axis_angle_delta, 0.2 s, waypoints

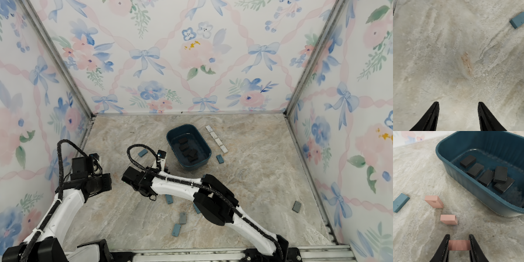R 354 115 69, 78 -19 -59, -28 -96 -7, 24. L 280 354 97, 50 8 -86, 18 -98 1, 45. Camera -113 -22 907, 63 -2 -78, -2 -100 0

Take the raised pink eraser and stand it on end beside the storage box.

right position: -0.4 -1.4 -1.0; rotation: -0.91 -0.06 -0.40 5.1; gripper: 1.2
left position: 0.2 1.3 0.6; rotation: 0.11 -0.01 0.99 4.6; gripper: 4.5
